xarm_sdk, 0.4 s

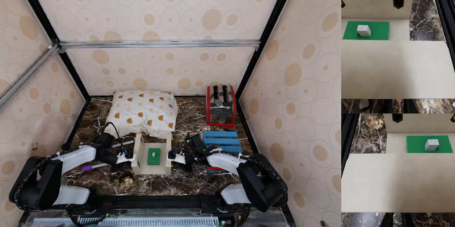R 174 -83 59, 1 71 -71, 100 -2 -1, 14. L 177 147 56, -3 -70 -71, -100 3 1, 14. Camera -151 -56 866, 64 -1 -76, -1 -100 0
right.set_servo_cartesian([173.5, -82.9, 59.2, -179.4, -45.1, 88.5])
right.set_gripper_position(124)
left.set_servo_cartesian([177.1, 146.9, 55.7, 179.1, -44.9, -90.9])
left.set_gripper_position(123)

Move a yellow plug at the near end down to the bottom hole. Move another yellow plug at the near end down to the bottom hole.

right.set_servo_cartesian([173.4, -82.7, 58.4, -178.6, -44.6, 88.0])
right.set_gripper_position(258)
left.set_servo_cartesian([175.6, 146.6, 56.6, 179.1, -44.4, -90.7])
left.set_gripper_position(257)
